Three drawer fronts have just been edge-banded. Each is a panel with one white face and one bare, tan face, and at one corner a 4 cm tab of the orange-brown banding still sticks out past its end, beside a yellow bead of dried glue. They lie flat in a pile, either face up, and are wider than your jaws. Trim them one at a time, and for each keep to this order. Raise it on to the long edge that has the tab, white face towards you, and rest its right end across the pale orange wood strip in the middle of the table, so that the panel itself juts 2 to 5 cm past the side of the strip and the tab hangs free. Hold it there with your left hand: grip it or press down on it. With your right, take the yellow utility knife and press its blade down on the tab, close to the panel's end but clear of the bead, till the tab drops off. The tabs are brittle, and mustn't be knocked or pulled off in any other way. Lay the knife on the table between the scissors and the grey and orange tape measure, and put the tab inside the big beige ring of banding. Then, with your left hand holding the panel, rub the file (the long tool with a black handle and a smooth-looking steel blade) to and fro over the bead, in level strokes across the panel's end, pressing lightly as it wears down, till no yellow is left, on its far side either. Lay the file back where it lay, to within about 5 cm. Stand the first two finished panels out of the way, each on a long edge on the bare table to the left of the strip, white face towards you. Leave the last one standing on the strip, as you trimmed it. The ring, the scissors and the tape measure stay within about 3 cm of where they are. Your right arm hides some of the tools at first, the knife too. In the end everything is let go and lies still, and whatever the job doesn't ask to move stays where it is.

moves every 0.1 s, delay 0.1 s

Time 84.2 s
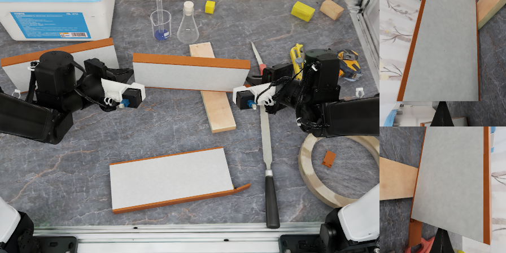C560 R539661373438543566494414550000 L471656375566530568502591458000

R457478482514479502500 L526491481512514486500
R460482484511481502500 L525491483510513488500
R465487486508484502500 L525488485508512490500
R468489486506485502500 L528477487510513490500
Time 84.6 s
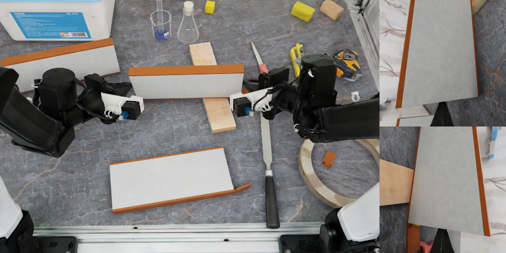C560 R537661371436542565490412547000 L469665373565531569505589455000

R469491486505485503500 L529474488511514491500
R469490485504485503500 L529474488511514491500
R469490485504485503500 L529474488511514492500
R469490485504485503500 L529474488511514492500
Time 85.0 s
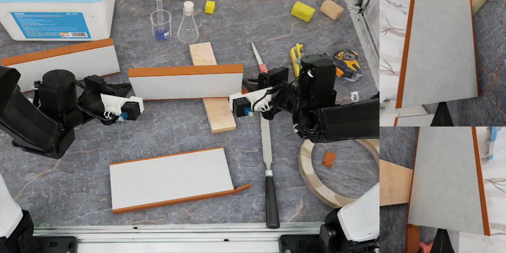C560 R537661371436542565490412546000 L469665373565531569506589454000

R469490485504485503500 L529474488511514492500
R470490485504485503500 L529474488511514492500
R469490485504485503500 L529474488511514492500
R476490491505489502500 L522477493511510493500
R483490496506493501500 L515480497510506494500
R493488501507496500500 L505482501510503495500
R502487506508500499500 L496484506509499496500
R511485506507501499500 L490478506507499496540
R521484506505501500500 L484474505504500497540
R531480504497507502540 L486467506491501498540
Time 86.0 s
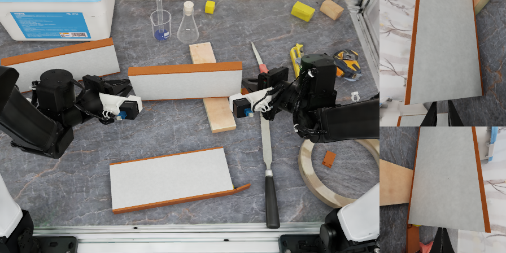C560 R537661371436541565488411545000 L469664373566529569507589456015

R537478503488512504540 L490464507480502500526
R539476506475521508540 L499466506466504502518
R543476510465529512517 L501480501454504504505
R544488515456538513509 L510501492444504505500
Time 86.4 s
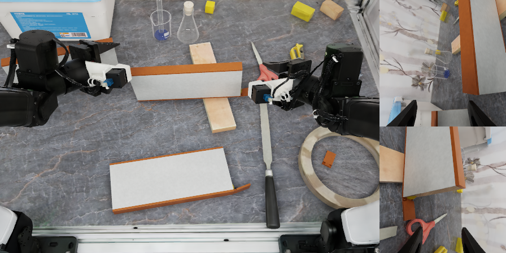C560 R548653373442547567499418557051 L466644379568536564506584446064

R544502516450545513500 L518514483440503506500
R542514519448549512500 L539524478441503506500
R543523520446553511500 L557529474443503506500
R546525521448556508500 L564528474448502506500
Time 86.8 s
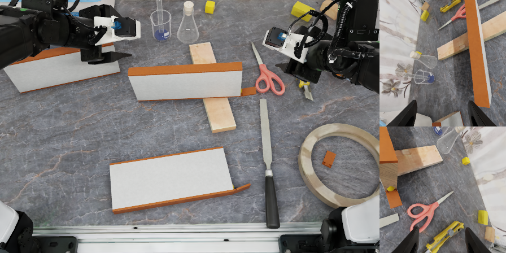C560 R557647382459568561535450580056 L474637382568563537500552414064

R547523520450558505500 L561522479454500507500
R547522517454558501500 L546525486464498506500
R546523514456558498500 L536530489473497504500
R542528507461553496500 L526540491481496503500
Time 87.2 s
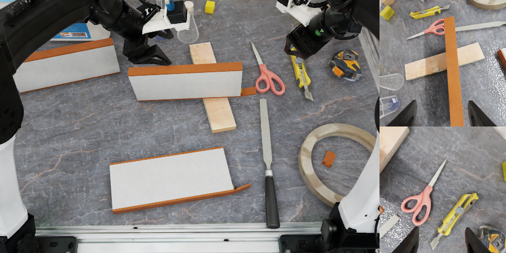C560 R566650394477588541571487569056 L494639379566574509493518402064

R538531502464548495500 L524543497488497502500
R530539493471538494500 L522537502495498500500
R524543492477530494500 L520534506
R516545489483520494500 L514527508
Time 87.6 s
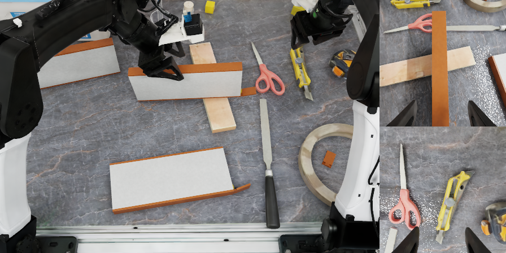C560 R575660402492599514596504528056 L501649375564577497495501400064

R512542495490514494500 L510522510
R510534500495509494500 L507518510
R508530503498506494500 L506518508
R506528506500503494500 L505518507
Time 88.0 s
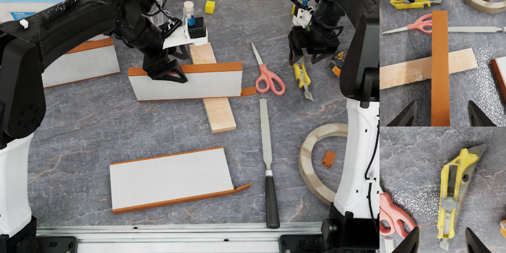C560 R577671399494600502599506514056 L502650375565576498496501400064

R505528506501502495500 L505518507
R506522506501501495500 L504517506
R507515506501501495500 L503511504
R507510507501500495500 L502503503
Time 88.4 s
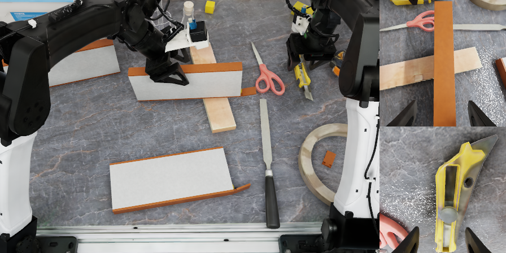C560 R577676399495600502599505512056 L503655376564576498496500400064

R507509505501500495500 L501498502
R507509504500500495500 L500498501
R507510504500500495500 L499498501
R506509503500500496500
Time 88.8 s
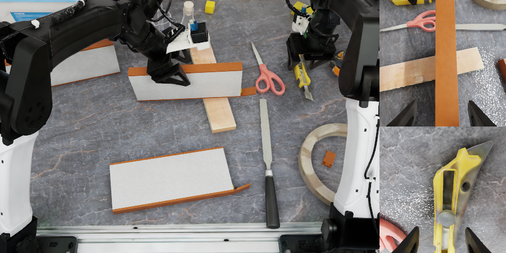C560 R577677400495600503599504512056 L504655377565576498496501400064

R503505503
R502501502
hold
hold
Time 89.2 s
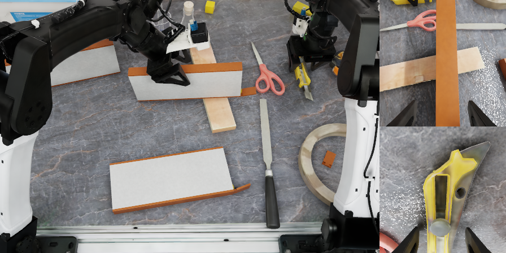C560 R579679400499600502599501512056 L504655377565576498496501400064

L500498500
hold
hold
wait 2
L500498500
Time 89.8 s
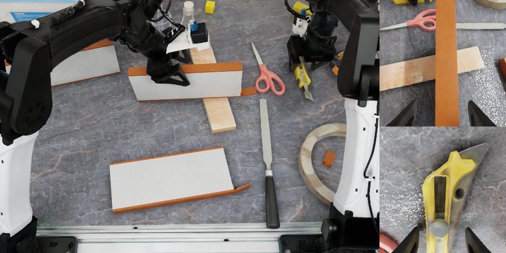C560 R579679401499600503599500511056 L504655377564577498496501400064

L500498500
L500498500
L500498501
L500498501
L500498500
L500498501
L500498500
hold
R499499500 L500498499500499500478
R498499500 L500498497500498500478
R499499500500500500460 L500498497500498500460
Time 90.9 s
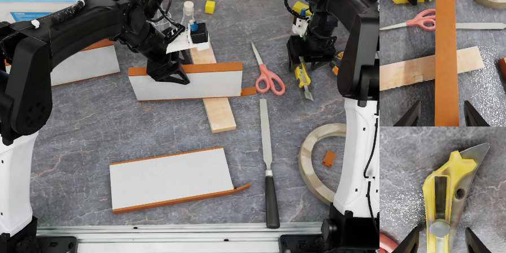C560 R579679401499600503599500512056 L504655377564577498496501400054

R499499500500501500460 L500498497500499500460
R500499500500501500463 L501498497501499499471
R500499500500501500465 L500498497501499499478
R500499500500500500465 L500498497501500499478
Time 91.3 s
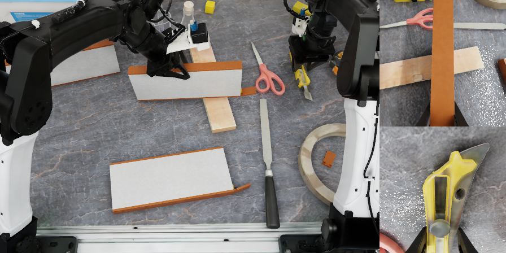C560 R579679401500600503599500511036 L504656376564577498498500400022

R500499500500500500465 L501498498501500499478
R500486500500499503490 L493515493496499505490
R499473500500499506490 L485533488492498511490
R496455500501498513490 L485532488491498510490
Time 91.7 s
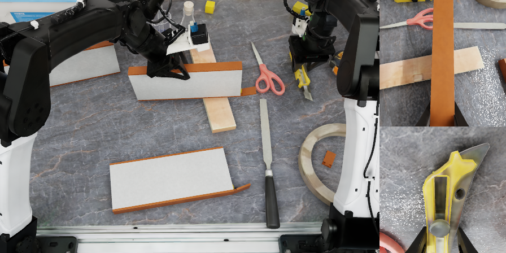C560 R579679400499600502599500511036 L504656376564577499498501400022

R493442501502497518490 L486531488491498510490
R482445497502495529490 L486531488491498510490
R472453491502493537490 L486530489492498510490
R458469486501492544490 L486530489492498510490
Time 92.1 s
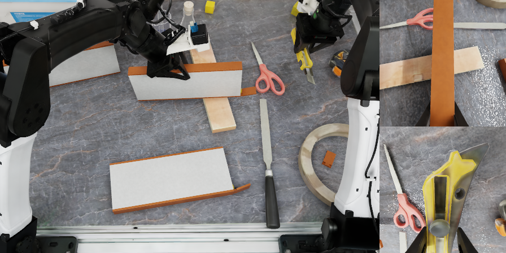C560 R576664403485599506598514513036 L504656376564577499498501400022

R447475486503491549490 L487530489491498509490
R441473491508492552490 L487530489491498509490
R441467495512493553490 L487530489491498509490
R445457503518496551490 L487530489491498509490
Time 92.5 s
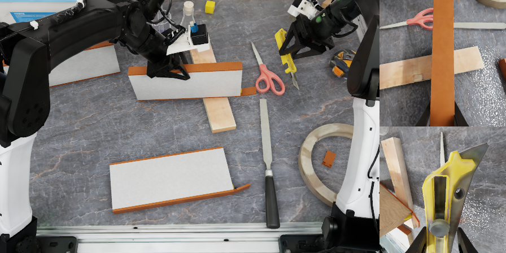C560 R562661396442581499580558515036 L504656376564577500498501400022

R449452508522499549490 L487530489491498509490
R455459509522500543490 L487530489491498509490
R459468509521500537490 L487530489491498509490
R464481511519500528490 L487530489492498509490
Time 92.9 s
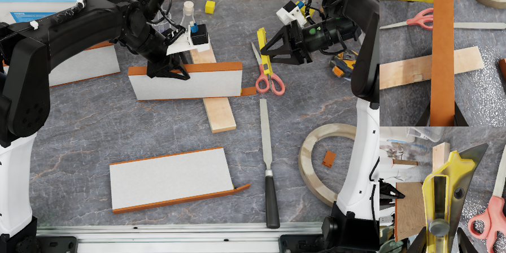C560 R551657394416554503554583518036 L504656376564577500498501400022

R467490510517500521490 L487530489491498509490
R474490511515500515490 L487530489491498509490
R482487513514501512490 L487529489491498509490
R490479514513501510490 L487530489491498509490
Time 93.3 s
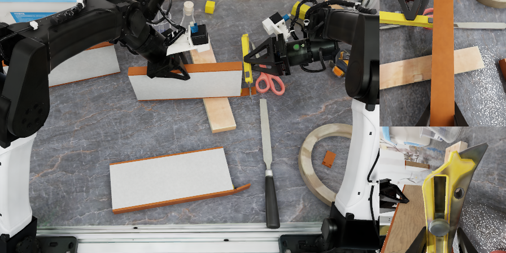C560 R541663392407537506538590522036 L504656376564577500498502400022

R495475511512500509490 L487530489491498509490
R497473509511500507490 L487530489491498509490
R498473506509499507490 L487530489491498509490
R498474504508499506490 L487530489491498509490
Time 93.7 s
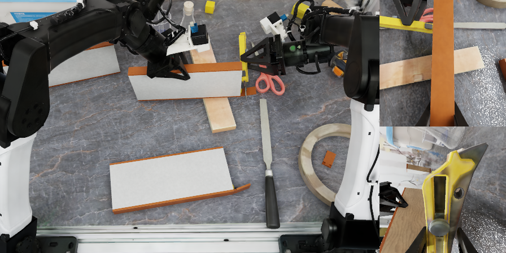C560 R539664394406534509535590526036 L504656376564577500498502400022

R498475504508499506490 L487530489491498509490
R498477504507499505490 L487530489491498509490
R499483503506499504490 L487530489491498509490
R500492502503500502490 L487530489491498509490
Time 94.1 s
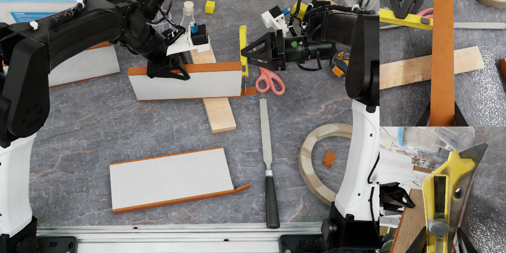C560 R539659395405530510531590530036 L504656376564577500498502400022

L487529489491498509490
R501502501 L487530489491498509490
R501502500 L487530489491498509490
R501502500 L487530489491498509490
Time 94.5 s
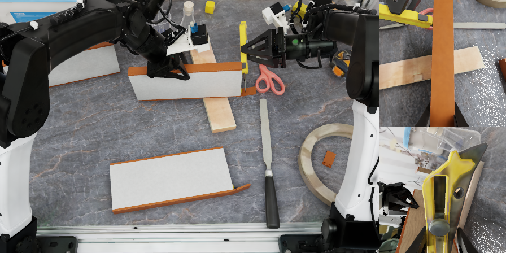C560 R539657395405528511530590533036 L504656376564577500498502400022

R501502499 L487529489491498509490
R500502499 L487530489491498509490
R500502499 L487530489491498509490
R500502499 L487530489491498509490
L487530489491498509490
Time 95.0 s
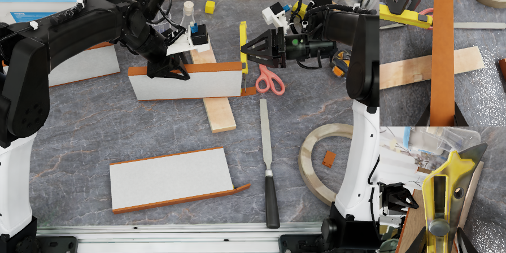C560 R539657395405528511530590533036 L504656376564577500498502400022

L487529489491498509490
L487529489491498509490
L487530489491498509490
L487530489491498509490
L487530489491498509490
L487530489491498509490
R501506501 L487530489491498509490
R502511503 L487530489491498509490
R502515502 L487530489491498509490
R502519502 L487530489491498509490
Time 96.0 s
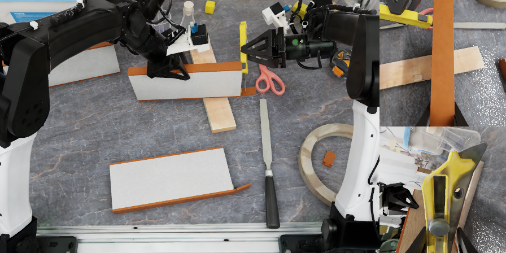C560 R539657395405528511530590533036 L504656376564577500498502400022

R502522501 L487529489491498509490
R502526500 L487529489491498509490
R501526499 L487530489491498509490
R500525499 L487530489491498509490
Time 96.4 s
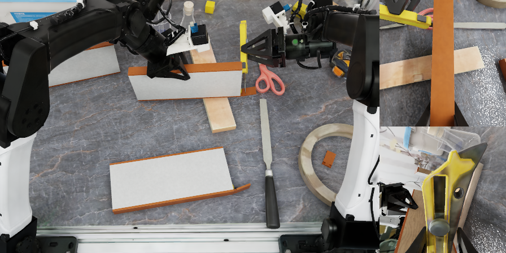C560 R539658396405528512530589534036 L504656376564577500498502400022

R500522499 L487530489491498509490
R501521500 L487530489491498509490
R501520499 L487530489491498509490
R500520499 L487530489491498509490
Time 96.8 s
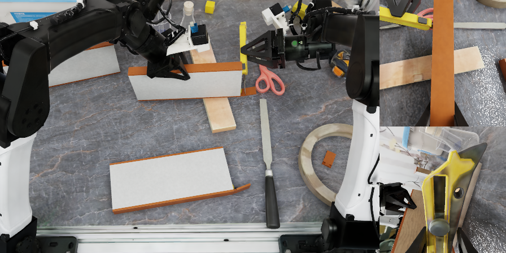C560 R539659396405528511530589534036 L504656376564577500498502400022

R500517499 L487530489491498509490
R500510500 L487530489491498509490
R500503500 L487530489491498509490
R500500501 L487530489491498509490
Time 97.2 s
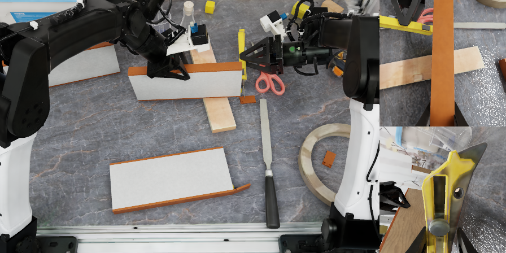C560 R539664395405528510530590532036 L504656376564577500498502400022

L487530489491498509490
L487530489491498509490
L487530489491498509490
L487530489491498509490
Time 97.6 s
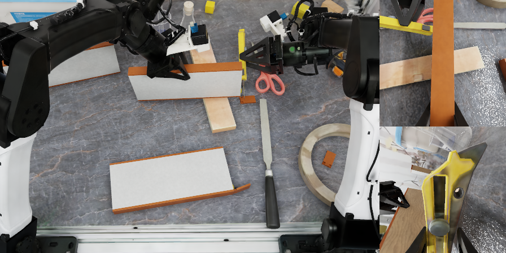C560 R539664395405528510530590532036 L504656376564577500498502400022

L487530489491498509490
R504488500 L487529489491498509490
R507478500 L487530489491498509490
R518467496499501495490 L487530489491498509490
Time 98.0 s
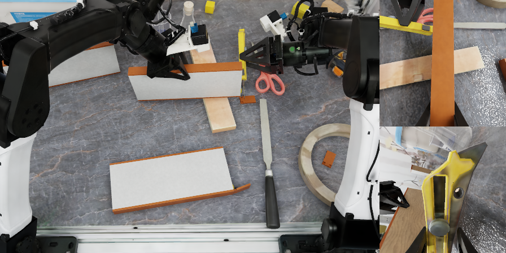C560 R539663395405528510530590533036 L504656376564577500498502400022

R530460491498502490490 L487530489491498509490
R542462487496504480490 L487530489491498509490
R548464485494505473490 L487529489491498509490
R548474489492505464490 L487529489491498509490
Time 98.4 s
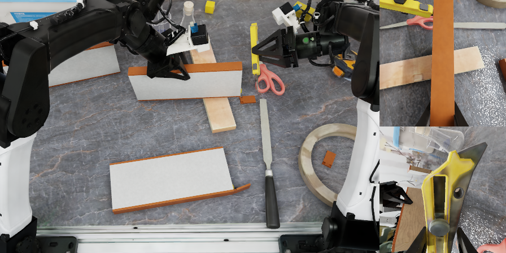C560 R548657396409539512541586529036 L504656376564577500498502400022

R547487493490505458490 L487530489491498509490
R547500497488506454490 L487530489491498509490
R548507497485508452490 L487530489491498509490
R550511499484510451490 L487530489491498509490
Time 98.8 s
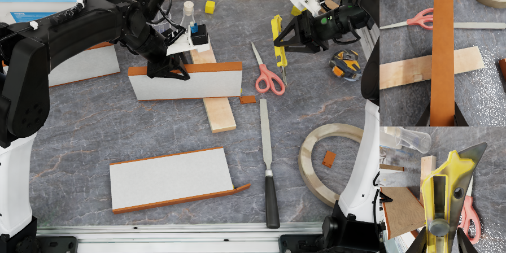C560 R561653398432571515573565524036 L504656376564577500498502400022

R549516500483511450490 L487530489491498509490
R546528497482511453490 L487529489491498509490
R545534495483512455490 L487530489491498509490
R538542492486510465490 L487530489491498509490
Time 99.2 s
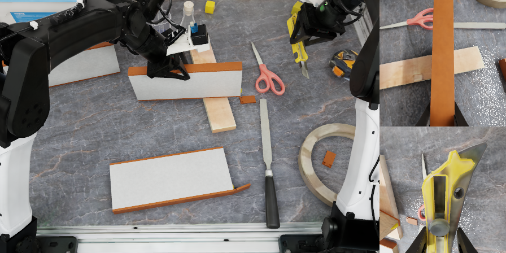C560 R572657402471595511595527514036 L504656376564577500498502400022

R531545494491509474490 L487529489491498509490
R521541496495506483490 L487530489491498509490
R514538499498505489490 L487530489491498509490
R508526503500504493490 L487530489491498509490
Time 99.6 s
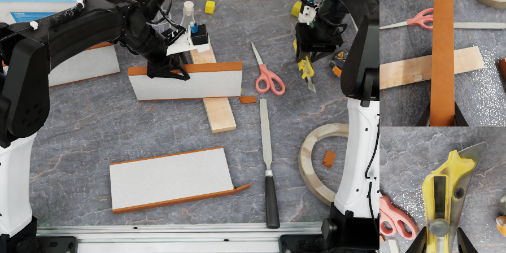C560 R578670400493600502599507507036 L504656376564577500498502400022

R505517504501503495490 L487530489491498509490
R503511503501503496490 L487530489491498509490
R503510500500503496490 L487530489491498509490
R502508498499502496518 L487530489491498509490
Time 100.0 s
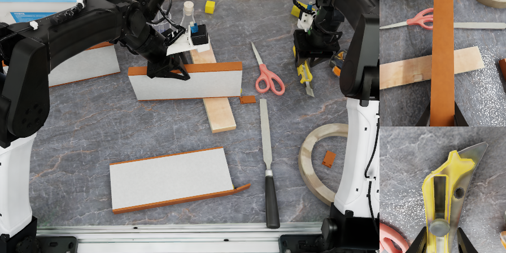C560 R580676401496600503600504506036 L504656376564577500498502400022

R502506497499502496518 L487530489491498509490
R502504497499502496516 L487530489491498509490
R502504496498502497500 L487530489491498509490
R502503496498502497500 L487530489491498509490
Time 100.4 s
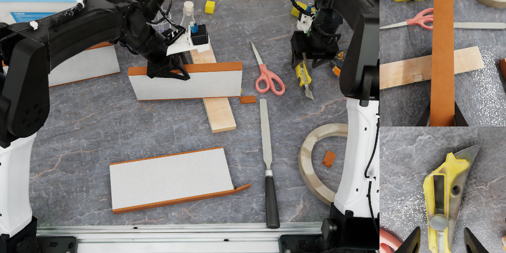C560 R580677402496600504600504506052 L504656376564577500498502400022

R502502496498502497500 L487530489491498509490
R501502496498502497500 L487530489491498509490
R501502496498502498500 L487530489491498509490
R501502496 L487530489491498509490
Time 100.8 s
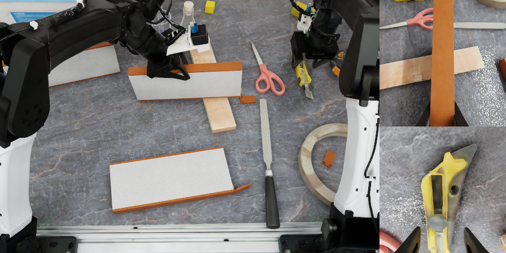C560 R580678402498600504600502505052 L504656376564577500498502400022

R501501496 L487530489491498509490
R501501497 L487530489491498509490
R500501498 L487530489491498509490
L487530489491498509490
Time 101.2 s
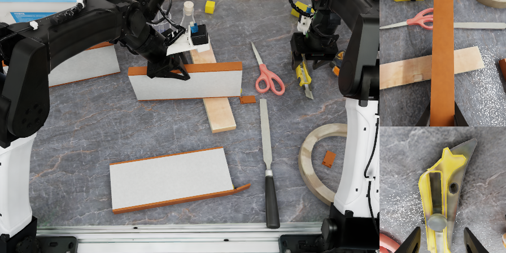C560 R580678401499600503600501504052 L504656376564577500498502400022

L487530489491498509490
L487530489491498509490
L487530489491498509490
L487530489491498509490
R500487500 L487530489491498509490
R500474500 L487530489491498509490
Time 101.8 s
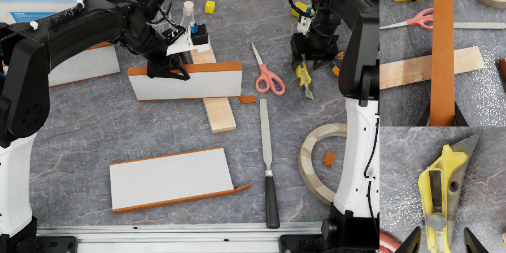C560 R580678401499600502600501504052 L504656376564577500498502400022

R498456499500503500500 L487530489491498509490
R496444498501506501500 L487530489491498509490
R487452488499517502494 L487530489491498509490
R478465478496526504494 L487530489491498509490
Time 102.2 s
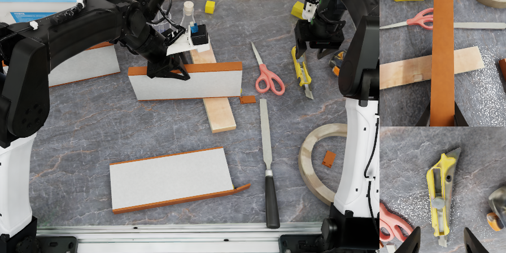C560 R580667402499600504600501500051 L504656376564577500498502400022

R468477471494536505500 L487530489491498509490
R463479471496543505500 L487529489491498509490
R461479472498548506500 L487530489491498509490
R461480475500551506500 L487530489491498509490
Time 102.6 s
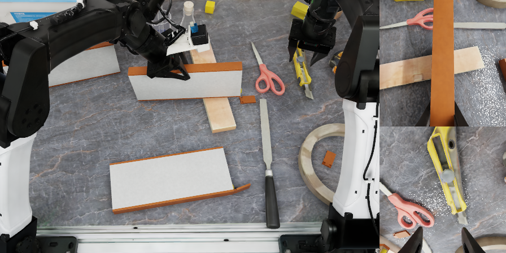C560 R572664394498600495595500469047 L504656376564577500498502400022

R462481480502552506500 L487530489491498509490
R462483483503553505500 L487530489491498509490
R461485485503553505500 L487530489491498509490
R461486486503553506500 L487530489491498509490
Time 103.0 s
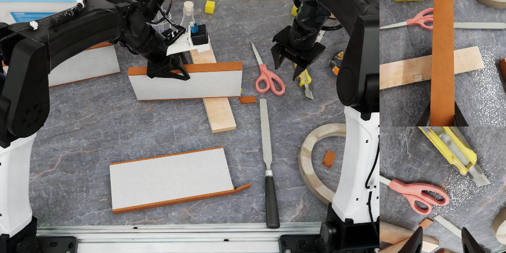C560 R562663384493599492570499428047 L504656376564577500498502400022

R461490487503551506500 L487530489491498509490
R463495489503549506500 L487530489491498509490
R468507495503539505500 L487530489491498509490
R472518501504531505500 L487530489491498509490
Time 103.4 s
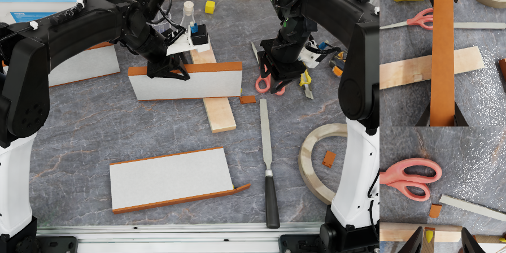C560 R552665376488599493530497405047 L504656376564577500498502400022

R479524507505520504500 L487530489491498509490
R483526511506512503500 L487530489491498509490
R487521513507506503500 L487530489491498509490
R490521511506504503500 L487530489491498509490
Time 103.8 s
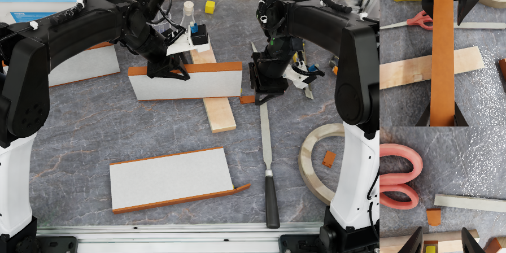C560 R547673374486599496511498401047 L504656376564577500498502400022

R493520507504502502500 L487530489491498509490
R495518505503501502500 L487530489491498509490
R495511505503500502500 L487530489491498509490
R495506504 L487530489491498509490
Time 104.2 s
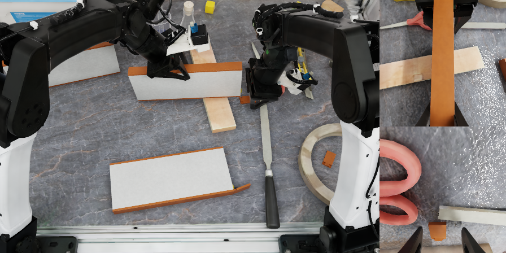C560 R546679375485599499509500400047 L504656376564577500498502400022

R496502504 L487530489491498509490
R496501502 L487530489491498509490
R497501501 L487530489491498509490
R497501500 L487529489491498509490
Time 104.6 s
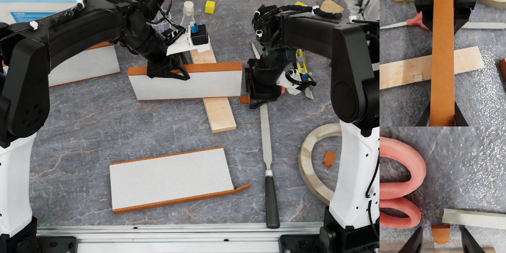C560 R546680376484599501509502400047 L504656376564577500498502400022

R497501500 L487530489491498509490
R497501500 L487530489491498509490
R498501500500500501460 L487530489491498509490
R498501500500500501460 L487529489491498509490
R498501501500500500475 L487530489491498509490
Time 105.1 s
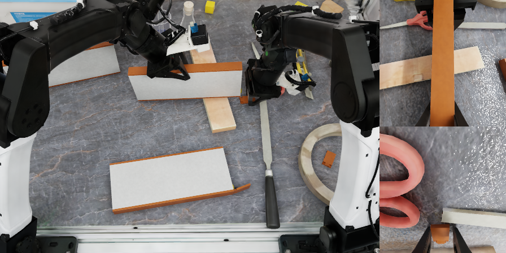C560 R545680376484599501509502400023 L504656376564577500498502400022

R499501500500500500481 L487530489491498509490
R499501500500500500481 L487530489491498509490
R499501500500500500481 L487530489491498509490
R502489500 L487530489491498509490
R505476500 L487530489491498509490
R511458498500499500490 L487530489491498509490
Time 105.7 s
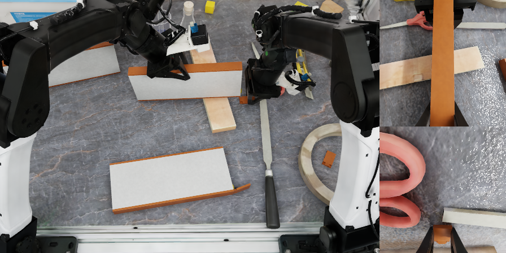C560 R545680376484599501509502400020 L504656376564577500498502400022

R517440498502498500490 L487530489491498509490
R527438488505491498490 L487530489491498509490
R537442478507486496490 L487529489491498509490
R549461461509476492490 L487530489491498509490
